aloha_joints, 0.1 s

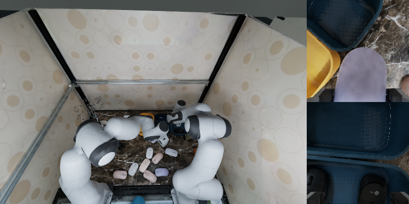R joints -14 26 11 -126 -12 157 -42, 576 -316 106, 11 0 -99, 99 7 11, 74. L joints -38 21 -12 -125 31 143 23, 370 -112 141, 20 14 -97, -77 -59 -24, 58. Camera -91 -49 1128, 66 -4 -75, -3 -100 3
[-0.670, 0.364, -0.215, -2.182, 0.537, 2.487, 0.401, 0.74, -0.236, 0.448, 0.196, -2.195, -0.202, 2.733, -0.738, 0.95]

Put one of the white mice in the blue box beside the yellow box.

[-0.558, 0.310, -0.254, -2.249, 0.442, 2.513, 0.661, 0.21, -0.261, 0.392, 0.254, -2.298, -0.200, 2.778, -0.850, 0.97]
